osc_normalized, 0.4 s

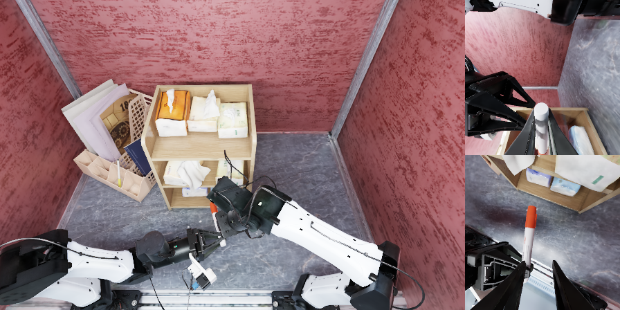R 167 -73 233, 29 28 -92, 41 -90 -14, 44. L 135 -51 202, 30 -95 0, -2 -1 -100, 16. Camera -139 -87 905, 64 1 -77, 1 -100 0

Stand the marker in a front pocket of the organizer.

[0.027, -0.050, 0.062, -0.102, -0.250, 0.140, 0.03, 0.120, 0.260, 0.073, -0.041, 0.167, 0.134, 0.74]
